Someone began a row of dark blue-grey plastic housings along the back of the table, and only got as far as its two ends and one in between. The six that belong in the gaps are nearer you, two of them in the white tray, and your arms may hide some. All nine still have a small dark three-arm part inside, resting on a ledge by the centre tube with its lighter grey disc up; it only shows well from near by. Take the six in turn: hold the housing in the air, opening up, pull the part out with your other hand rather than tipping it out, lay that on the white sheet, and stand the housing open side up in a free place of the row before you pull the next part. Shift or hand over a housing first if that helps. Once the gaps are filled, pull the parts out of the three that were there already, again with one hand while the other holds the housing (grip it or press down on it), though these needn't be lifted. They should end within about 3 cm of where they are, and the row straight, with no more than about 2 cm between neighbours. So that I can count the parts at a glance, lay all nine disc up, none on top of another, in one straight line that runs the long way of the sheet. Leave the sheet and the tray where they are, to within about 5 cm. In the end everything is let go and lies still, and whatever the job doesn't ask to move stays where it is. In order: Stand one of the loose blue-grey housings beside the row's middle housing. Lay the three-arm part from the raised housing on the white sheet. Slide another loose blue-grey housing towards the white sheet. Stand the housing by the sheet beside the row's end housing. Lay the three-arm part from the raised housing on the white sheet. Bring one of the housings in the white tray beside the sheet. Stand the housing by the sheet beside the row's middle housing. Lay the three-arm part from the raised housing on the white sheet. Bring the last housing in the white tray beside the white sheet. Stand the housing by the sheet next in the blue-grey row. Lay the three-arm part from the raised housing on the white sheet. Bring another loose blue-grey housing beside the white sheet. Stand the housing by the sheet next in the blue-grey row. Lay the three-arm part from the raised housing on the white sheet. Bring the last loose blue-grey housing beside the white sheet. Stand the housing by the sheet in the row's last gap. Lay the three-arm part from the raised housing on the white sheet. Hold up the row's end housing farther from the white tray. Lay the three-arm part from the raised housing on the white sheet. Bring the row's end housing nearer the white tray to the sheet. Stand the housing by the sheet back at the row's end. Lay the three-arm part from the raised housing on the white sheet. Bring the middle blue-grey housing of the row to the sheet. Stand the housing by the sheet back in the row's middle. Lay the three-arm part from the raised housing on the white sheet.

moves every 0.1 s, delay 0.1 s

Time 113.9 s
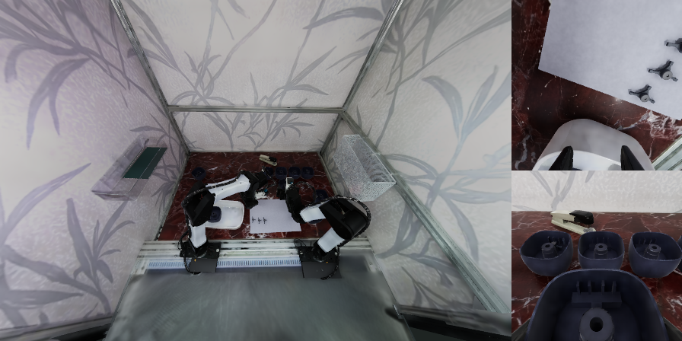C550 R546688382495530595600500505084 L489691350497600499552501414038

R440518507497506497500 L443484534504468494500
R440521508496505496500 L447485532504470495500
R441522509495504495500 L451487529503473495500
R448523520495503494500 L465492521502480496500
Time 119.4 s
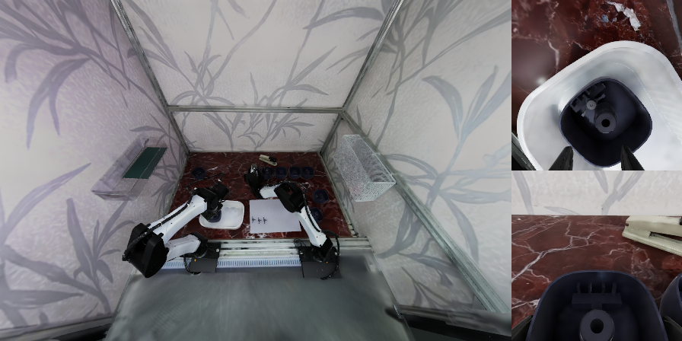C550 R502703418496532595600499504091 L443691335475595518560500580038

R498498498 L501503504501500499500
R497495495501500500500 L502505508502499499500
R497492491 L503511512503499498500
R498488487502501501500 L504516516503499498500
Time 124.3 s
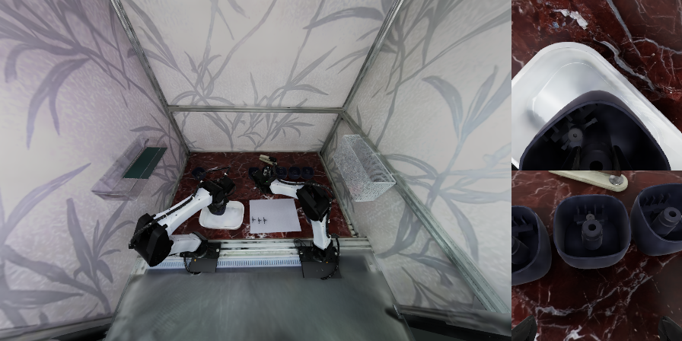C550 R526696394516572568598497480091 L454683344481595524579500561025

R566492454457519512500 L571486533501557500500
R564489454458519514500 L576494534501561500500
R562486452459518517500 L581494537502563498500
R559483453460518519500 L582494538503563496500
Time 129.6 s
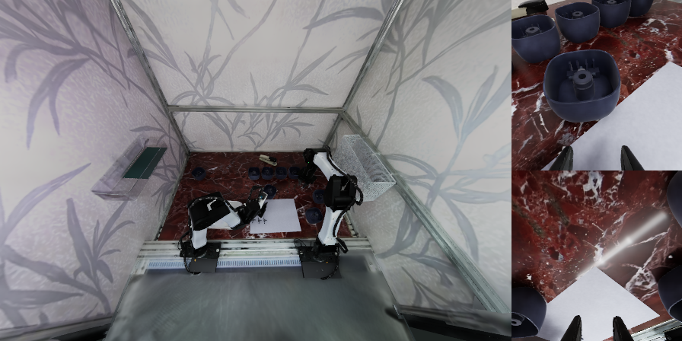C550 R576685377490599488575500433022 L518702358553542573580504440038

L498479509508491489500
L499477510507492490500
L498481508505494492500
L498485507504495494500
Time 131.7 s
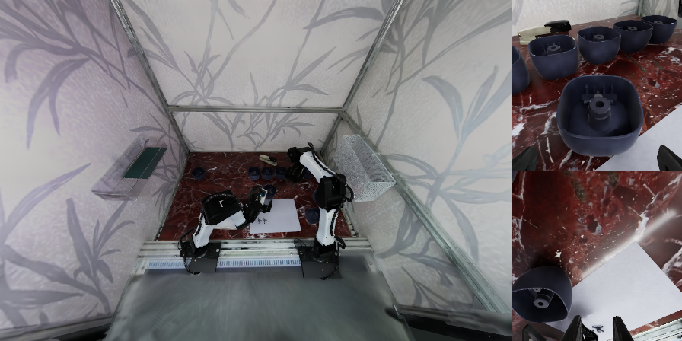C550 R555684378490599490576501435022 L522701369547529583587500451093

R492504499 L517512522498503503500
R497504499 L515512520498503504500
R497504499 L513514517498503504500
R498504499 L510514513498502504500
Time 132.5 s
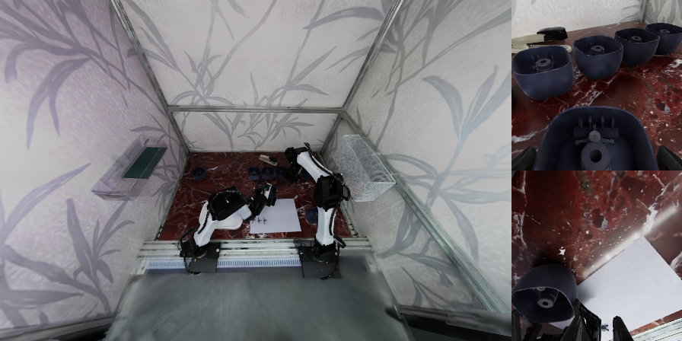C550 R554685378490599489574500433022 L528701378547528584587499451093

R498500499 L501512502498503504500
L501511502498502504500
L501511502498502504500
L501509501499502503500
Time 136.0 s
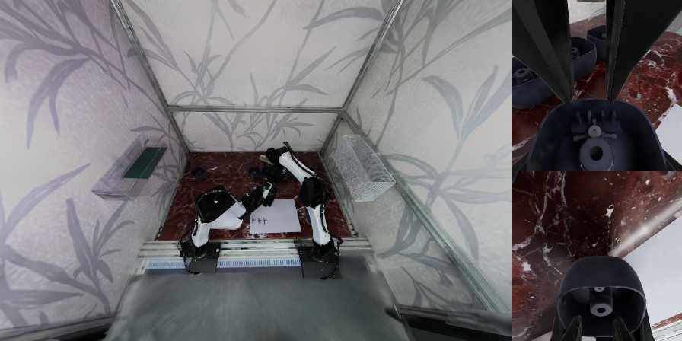C550 R531686379491599488575499433022 L528695373562533571575501434084

R500497501 L501495501
R500496501 L501498500
R500495501
R500495501
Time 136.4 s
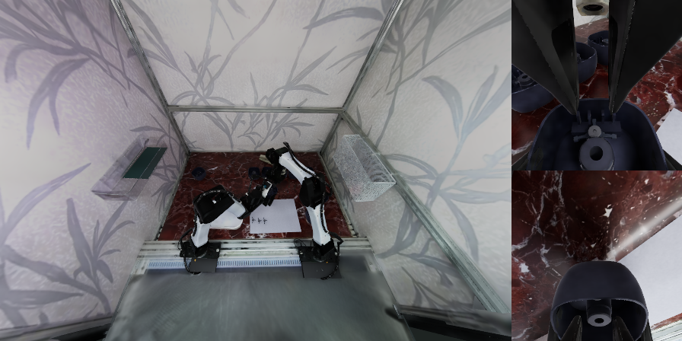C550 R531687378491599488575498433022 L528693373562532571575501434084

R500495501
R500497501
hold
hold
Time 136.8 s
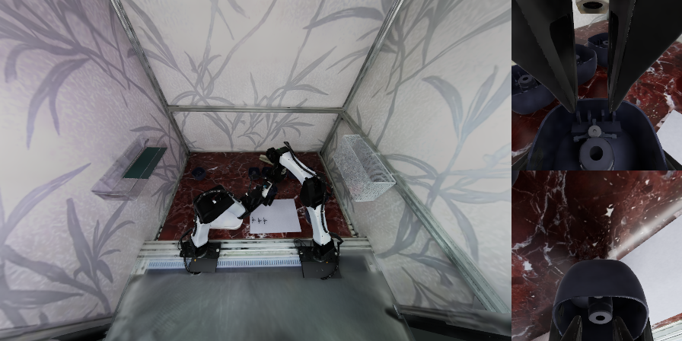C550 R531686379490599489575500433022 L528693374563531572575501434084

hold
R499500501
R498501502501500501500
R497505501
R496510499
R497513497
R496514497
R497513499
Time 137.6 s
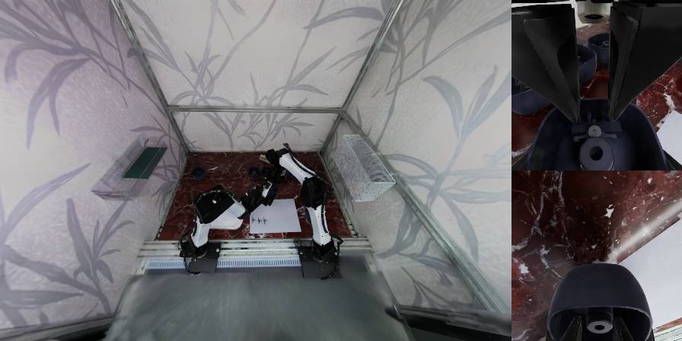C550 R531689378490599489575500433022 L528693374563531572575501434084

R497512499
R498509500501499500500
R498507500
R498505500
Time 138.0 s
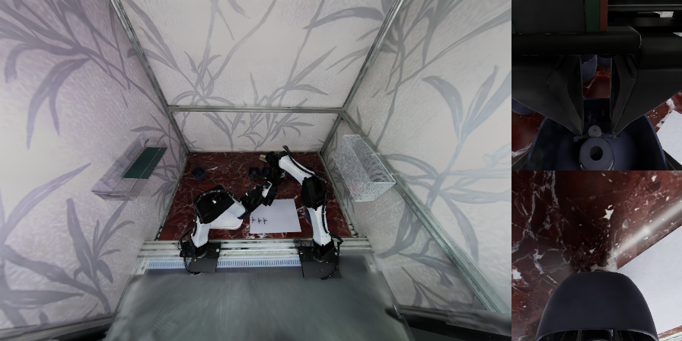C550 R531692377490599489575500433022 L528693374563531572575501434084

R500505498499500500500
R500503498
R500502498
R500502499
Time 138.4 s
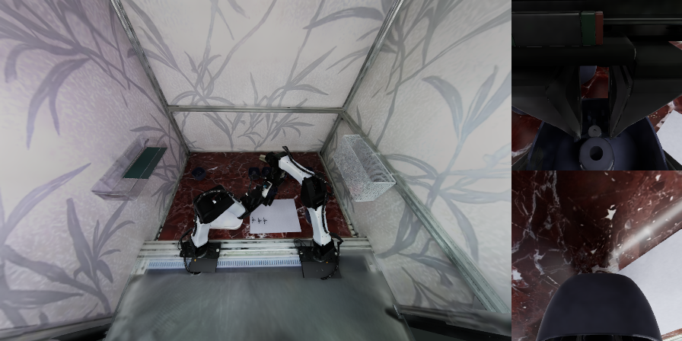C550 R531693377490599489575500434022 L528693374563531572575501434084

R500502499
R500502499
R500502499
R500502499
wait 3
R500501500500500500485
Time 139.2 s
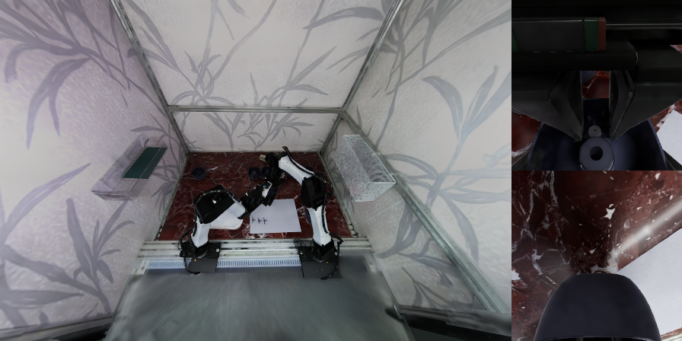C550 R531693377490599488575500434022 L528693374563531572575501434084

R500501500500500500485
R500500500500500500493
hold
hold
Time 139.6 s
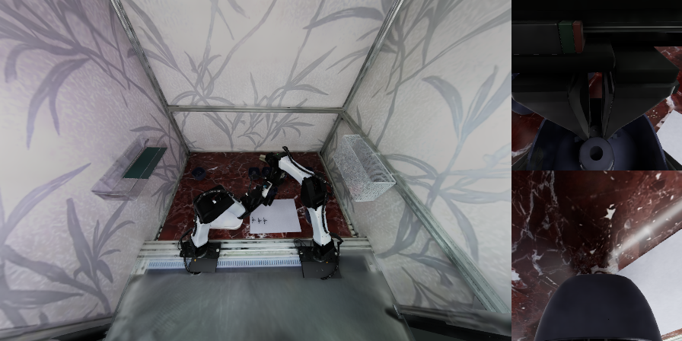C550 R531693377490599488575500433010 L528693374563531572575501434084

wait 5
R501497498499500499500
R503494495498500499500
R503486494 L500502500
R503478494497500498500 L500502500
R503472498499500499500 L500502501501500499500
R503470500 L500503500
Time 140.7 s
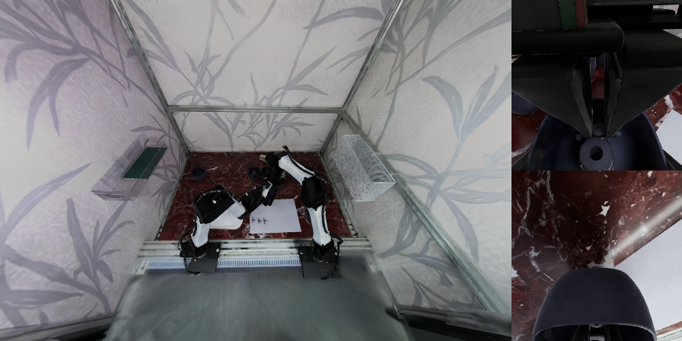C550 R531690376490599488575499433010 L528693373563531571575501434084

R505480502500498500500 L498502497
R507487505500497500500 L496502493501500499500
R512494505501487500500 L487502489500498499500
R516497505503477501500 L480500486501497499500
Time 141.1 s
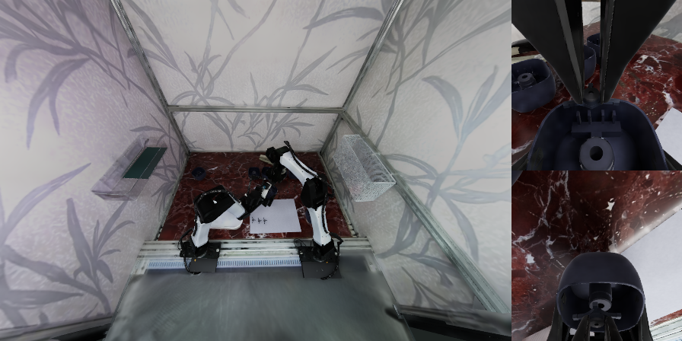C550 R530683377489599490576502435010 L527694372563531571575500434084

R524505497504461500500 L468496496500491500500
R530511487504447499500 L460487509501485499500
R532513475505434498500 L452478530503476497500
R531513473506427499500 L442480543502470498500
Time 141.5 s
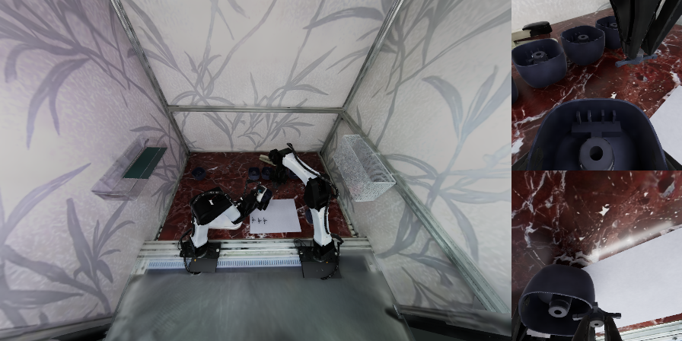C550 R537686373493599486594502465010 L518696370558534574578502438084

R531513472507424499500 L435486551501467498500
R531514473506423499500 L433490552500466499500
R530515473506422499500 L435494552501466499500
R529516473505422499500 L439496553502467498500
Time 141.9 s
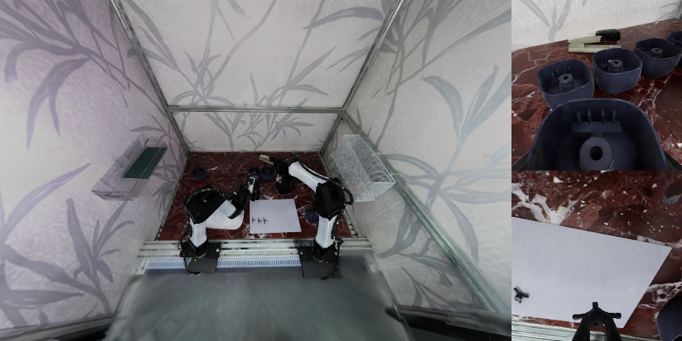C550 R548690360503599487594502533010 L499693385533532589594502465084

R528517472505422498500 L444504549501470498500
R528518472504423498500 L447516544499472500500
R526520472503428498500 L460517532498479500500
R525523473502433498500 L472512523499484500500
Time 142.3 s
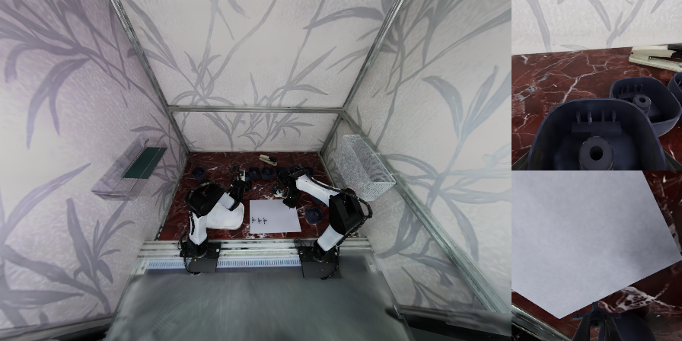C550 R558696346510599494549500587010 L482694400507530595600501493084

R519525480502448498500 L485506513499491500500
R514526485502461498500 L492503507499494500500
R507524495501477499500 L494503504499496500500
R504522499501488499500 L494503503499496500500
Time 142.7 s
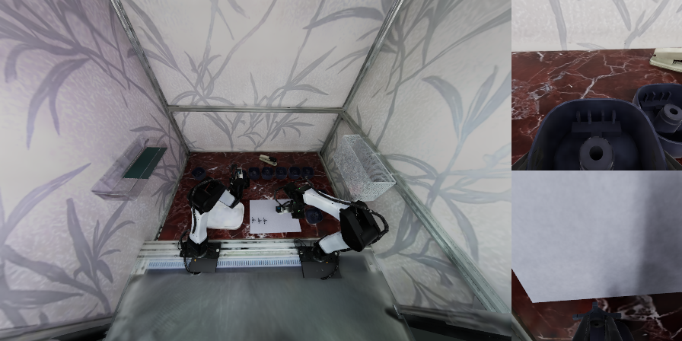C550 R565704336512599500500500600010 L479696403500530595600501500084

R502516503500494498500 L494503503499496501500
R503514501499497498500 L494503503499496500500
R503512500498497497500 L495504503499496501500
R505512497497498497500 L496504502
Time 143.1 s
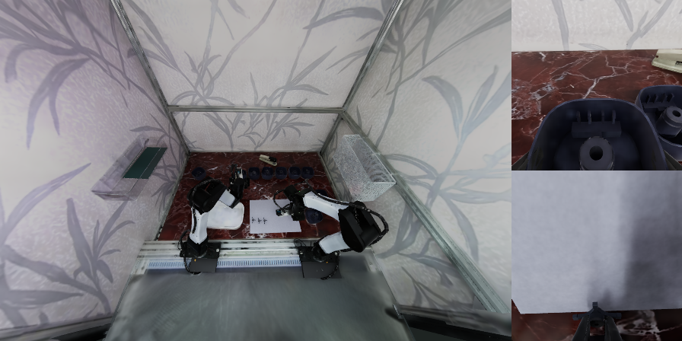C550 R564707336511599503497498600010 L478696404498530595600501501084

R505510497497498496500 L498503501
R505509496497498496500
R505508497497498496500
R505507496497498497500
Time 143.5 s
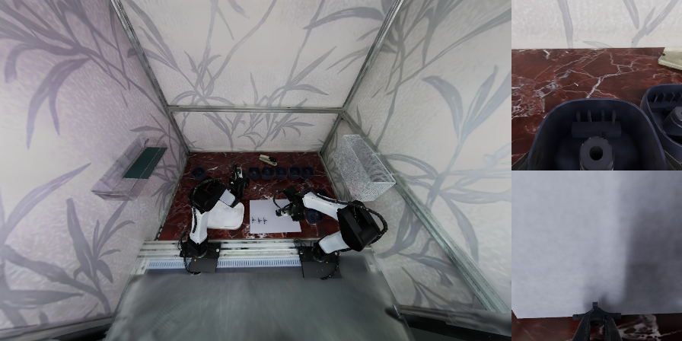C550 R564708336511599503497498600010 L477697404496531595600502504084

R505507496497498497500
R505507496496498497500
R504505497497499497500
R503503498
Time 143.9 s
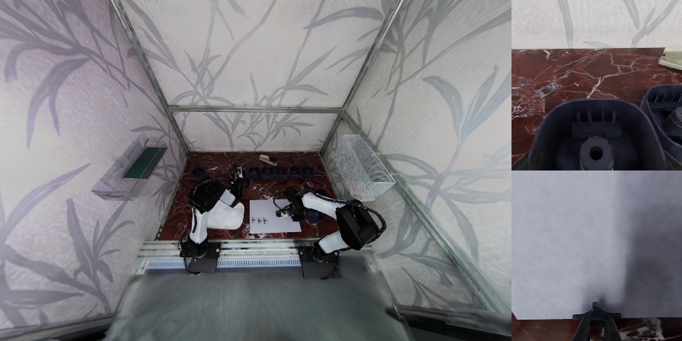C550 R565709336513599501496500600010 L477697404496531595600502504084

hold
hold
hold
hold
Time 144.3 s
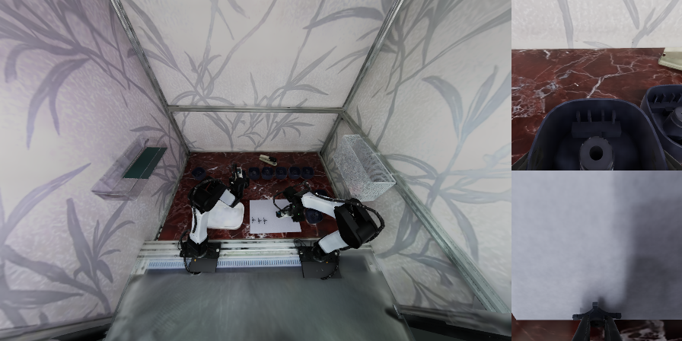C550 R565710336514599500495500600010 L477696404496531595600502504084

R500500499499500500528
R500500499499500500528
R500499500500500500517 L500499500
hold
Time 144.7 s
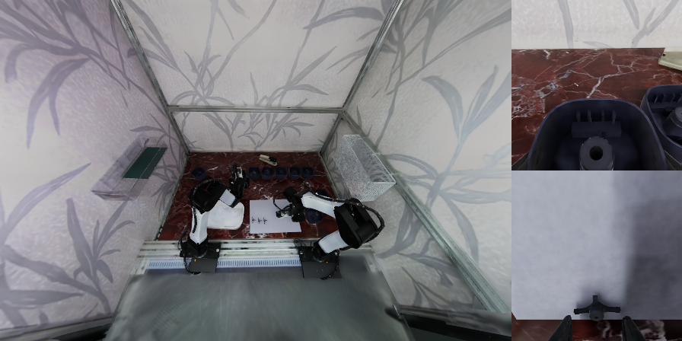C550 R565710336514599500495500600037 L477696404496531595600502504084

R502494496499501499500 L501501502500501499500
R504488493497503499500 L501502505
R506477492497512500500 L501507511
R507467494499522501500 L501511516
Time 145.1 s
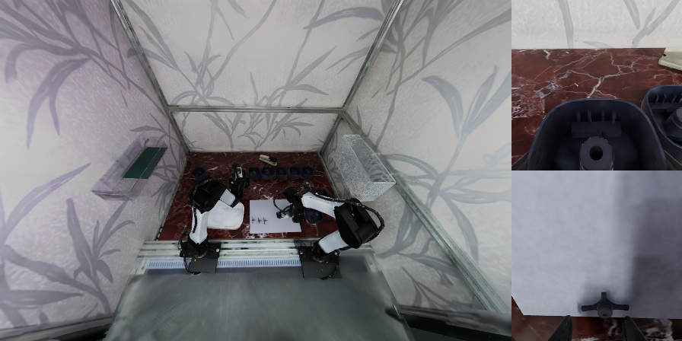C550 R567709334516599497496504600037 L477697405496531595600502504084

R509460499502539504500 L502513519
R512460499503553506500 L502512520501503499500
R516465498504564507500 L503506521502503499500
R516468499505569507500 L503502520502503499500
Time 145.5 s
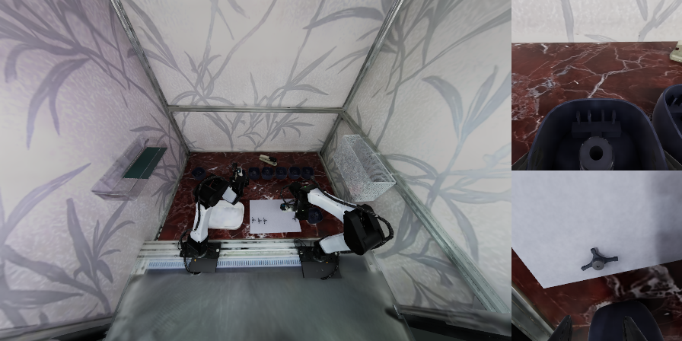C550 R571699334512599495531501595037 L476703411494533594600502505084

R517475501507572507500 L503499517502503499500
R517481504508573507500 L503500513502503499500
R519487504510573506500 L503502507501503499500
R520491504511574505500 L503503503
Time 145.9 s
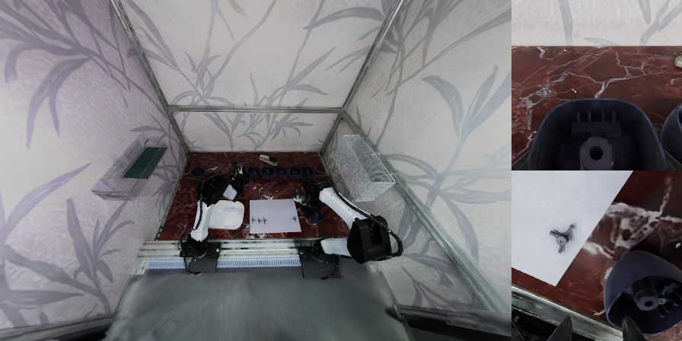C550 R579693334505600495585499552037 L476704416494532595600501505084

R521495502510573504500 L504500501
R521499502510573503500 L504500501
R520499504510566501500 L503500501
R519499505510560500500 L503500501
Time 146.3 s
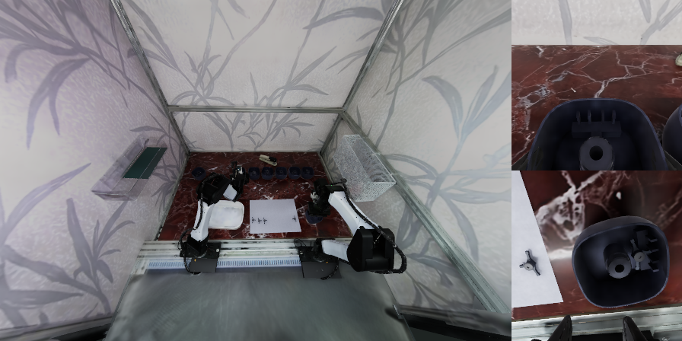C550 R587692333502600500599498484037 L476704416495531595600501505084

R514498506509543500500 L503500501
R511498506508529499500 L503500500
R506498507507517499500 L502500500
R504498508506510499500
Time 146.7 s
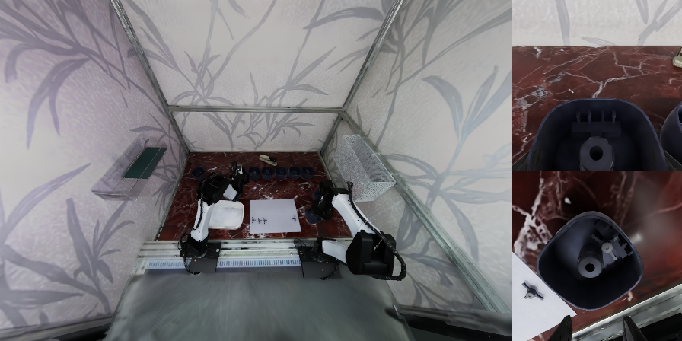C550 R590692332503600502585499447037 L476704417496531595600501504084

R503497508506507499500
R503497508505505499500
R503497508505504499500
R503498507504503499500
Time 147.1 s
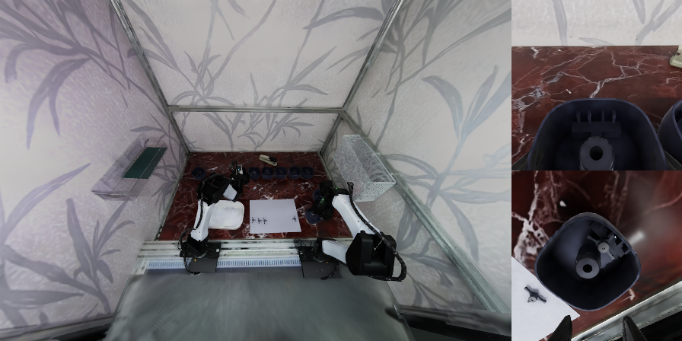C550 R591692332503600503582499442037 L477704417498531595600500502084

R502498505503502499500
R501499503
hold
hold
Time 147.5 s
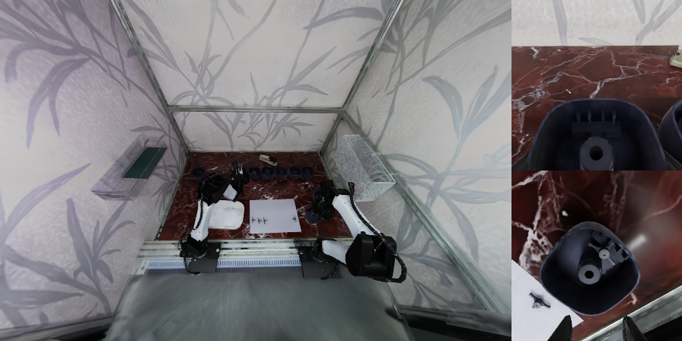C550 R591691333504600506580500440037 L477704417498531595600500502084

hold
hold
L499500500500499501514
L499500500500499501506
hold
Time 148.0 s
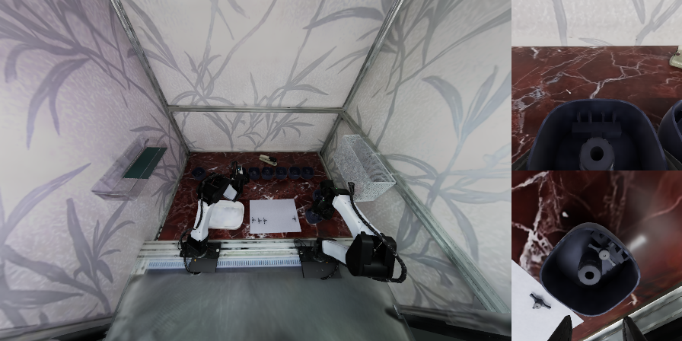C550 R591691334504600506580500440037 L477704417498531595600500502089

R500499499
R501502505502501500500 L501499498
R501504509503502500500 L502497497500499500500
R502510515503504500500 L503493492
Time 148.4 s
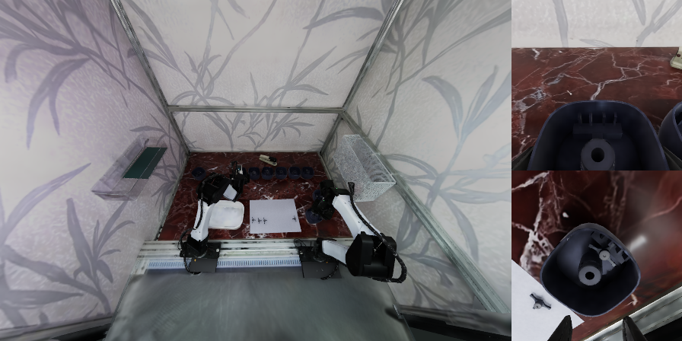C550 R591691334505600507580501440037 L477704417497530595600501503090

R502516518502505500500 L502490488501499499500
R503522515500505500500 L502487478
R503524513500504500500 L503480472
R502522508 L503474469503499498500
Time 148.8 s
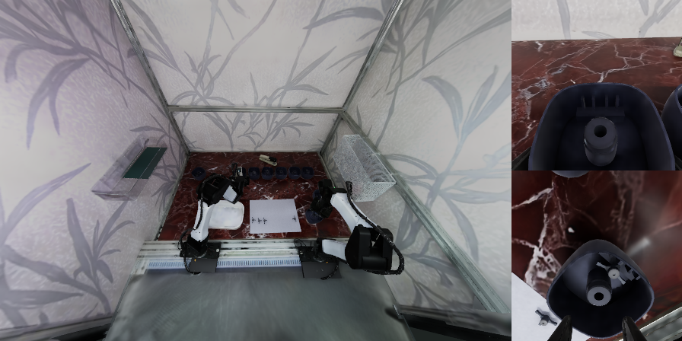C550 R592696338505600508578501437037 L476706412496533594600503503090

R502521504 L504474470504499497500
R502517501500501500500 L503478476503499497500
R502514500 L502483481502500497500
R502510500499501500500 L501486490502499497500
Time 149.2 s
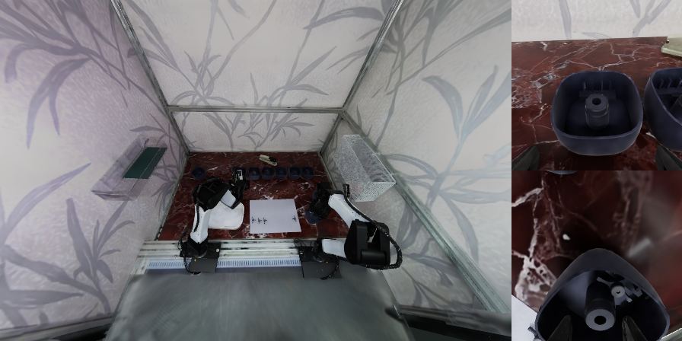C550 R592701339505600508577501436037 L477702403496532595600504503090

R501508499 L501488494502500498500
R501506499 L502489497
R501505498 L502490497
R501505498 L503489498
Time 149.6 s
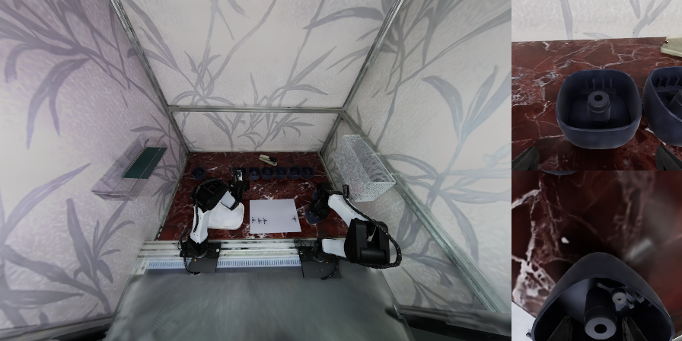C550 R592702339505600508577501436037 L477701402496532595600503503090

R501505498 L503489498
R501505498 L502491498
R500504498 L501495498
R500502499
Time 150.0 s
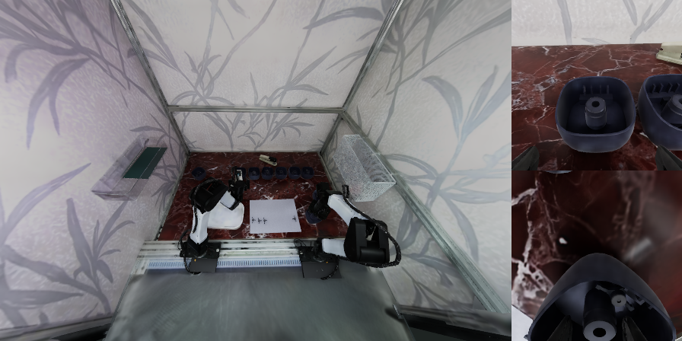C550 R592703339505600507577501436037 L477698401497530595600502502090

hold
hold
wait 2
R500500500499500500494 L500501500499500500494
R500500500499500500494 L500501500499500500494
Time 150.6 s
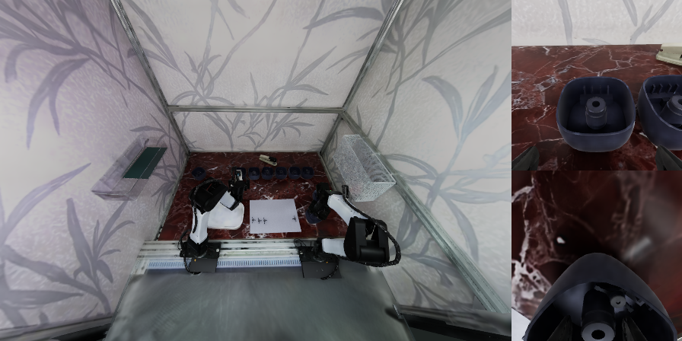C550 R592704338505600507577501436036 L477698401497530595600501503089

R500499500499500500487 L500501500499500500492
R500498501500500500487 L500501500500500500495
R500498501500500500487
R500498502501500500487
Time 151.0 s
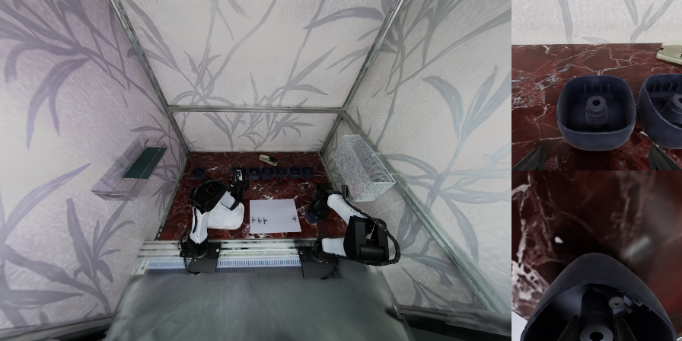C550 R592704338505600506577500436025 L477699401497531595600501503080

R500498502501500500494
R500498502501500500494
R499495500500500500494 L506492495500502500500
R498492498499500500504 L511485490500505500500
